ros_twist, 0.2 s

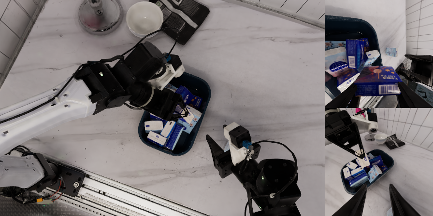R 254 -108 149, 58 68 -45, 75 -66 -5, 45. L 281 15 140, 8 -68 -73, -20 -73 66, 64. Camera 145 0 751, 20 7 -98, 34 -94 0

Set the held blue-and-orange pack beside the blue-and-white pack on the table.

right_twist: {linear: {x: -0.001, y: 0.031, z: 0.017}, angular: {x: 0.02, y: -0.05, z: 0.42}}
right_gripper: {position: 0.046}
left_twist: {linear: {x: 0.001, y: 0.001, z: -0.009}, angular: {x: 0.00, y: 0.01, z: 0.01}}
left_gripper: {position: 0.057}
